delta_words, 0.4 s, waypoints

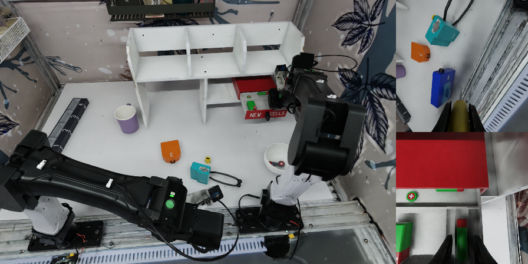R 279 554 613, -5 82 57, 100 0 10, 25. L -54 574 236, 2 85 53, 42 48 -77, 19. Camera 712, 0 76 65, 100 1 0

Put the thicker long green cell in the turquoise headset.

R down 1 near 1 tipaway 0 close 3 L right 0 tipaway 0 close 19
